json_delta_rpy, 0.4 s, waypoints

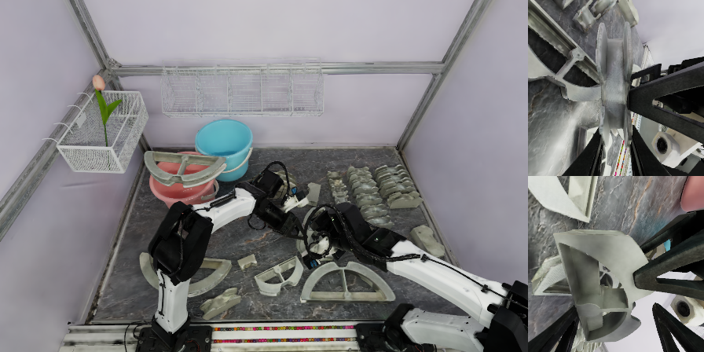R 264 -117 125, 57 32 -75, 50 60 63, 86. L 257 -57 117, -32 -77 -55, -55 -32 77, 30. Camera -122 62 864, 64 -1 -77, -1 -100 0

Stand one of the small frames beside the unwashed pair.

{"right": {"position": {"x": -29.0, "y": -15.1, "z": 16.7}, "rotation": {"roll": -2.0, "pitch": 4.2, "yaw": -1.1}, "grip": 0.95}, "left": {"position": {"x": 18.5, "y": 7.9, "z": 4.4}, "rotation": {"roll": -1.6, "pitch": -3.3, "yaw": -2.5}, "grip": 0.00}}
